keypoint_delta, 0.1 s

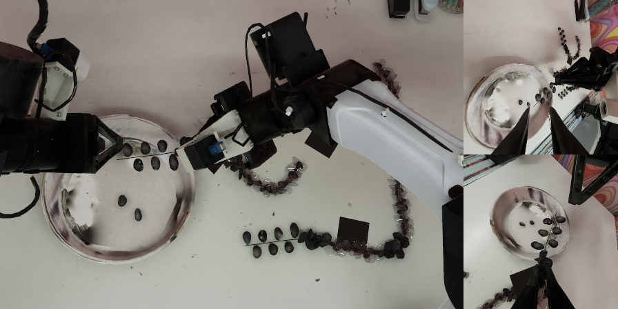R 10 754 294, -73 68 -9, -46 -39 80, 10. L -105 707 274, 57 75 32, 82 -54 -19, 27. Camera 853, 7 94 35, 100 -7 0

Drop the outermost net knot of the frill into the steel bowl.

R500500500496496508504504492 L508509510502506476495508488
